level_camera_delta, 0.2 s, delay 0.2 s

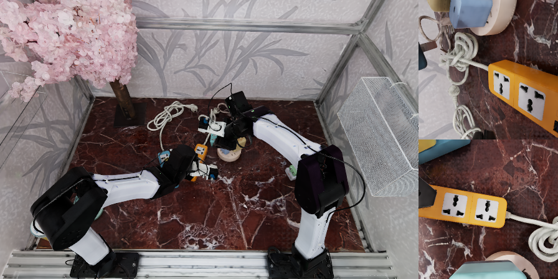R 44 708 489, -48 85 23, 17 -16 97, 41. L -36 745 444, 33 57 75, -20 82 -53, 0. Camera 854, 2 82 57, 100 -2 0

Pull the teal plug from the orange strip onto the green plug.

R580509475498494457487 L494514493496500504500
